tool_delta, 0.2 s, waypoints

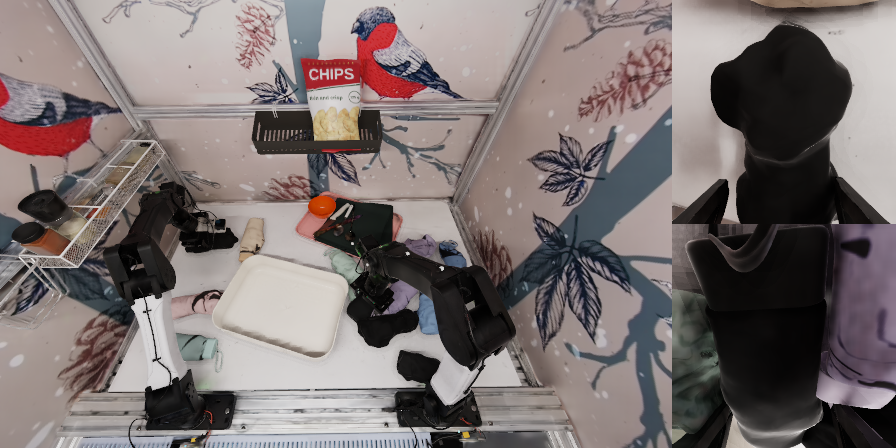R 92 758 319, -15 98 -8, 71 5 -70, 68. L -481 740 564, 12 97 23, 6 22 -97, 72. Camera 797, 0 77 64, 100 1 0

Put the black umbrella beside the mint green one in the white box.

R497496510502499498499 L501506525496501500499
